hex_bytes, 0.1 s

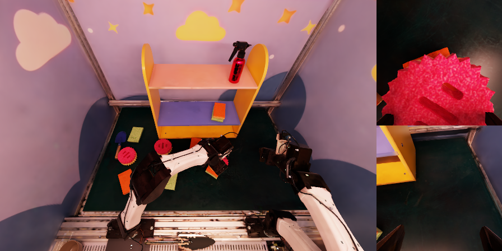R 406 623 345, 11 62 78, 99 0 -14, 96. L 154 729 332, 31 93 22, 57 0 -82, 84. Camera 799, 1 78 63, 100 -1 0

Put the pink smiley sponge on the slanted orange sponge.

800800800800800800031800800800800800800011
